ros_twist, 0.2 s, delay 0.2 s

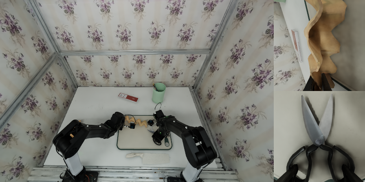R 273 -173 24, 5 7 -100, 75 -66 0, 75. L 391 100 53, 76 -18 -63, -60 17 -78, 10. Camera -108 -53 916, 67 6 -74, 6 -100 -2

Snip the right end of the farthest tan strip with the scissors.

right_twist: {linear: {x: 0.000, y: 0.000, z: 0.000}, angular: {x: 0.00, y: 0.00, z: 0.00}}
right_gripper: {position: 0.074}
left_twist: {linear: {x: -0.002, y: -0.001, z: 0.000}, angular: {x: 0.00, y: 0.00, z: 0.00}}
left_gripper: {position: 0.000}
